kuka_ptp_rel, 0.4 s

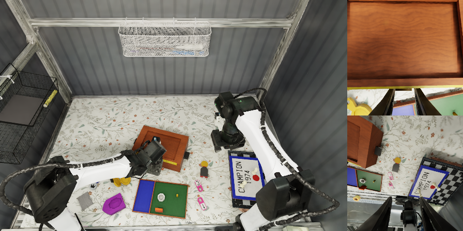R joints 13 89 91 -89 1 6, 263 -243 212, 4 0 -100, 13 -99 0, 57. L joints -50 98 58 -24 -15 -29, 280 33 58, 47 -16 -87, -31 -95 1, 39. Camera -122 -49 882, 63 -1 -77, -2 -100 0

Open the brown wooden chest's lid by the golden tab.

R: GRIP(56.1)
L: PTP_REL {A1 0.01, A2 -0.04, A3 0.20, A4 -0.29, A5 -0.03, A6 -0.02}
L: GRIP(28.1)
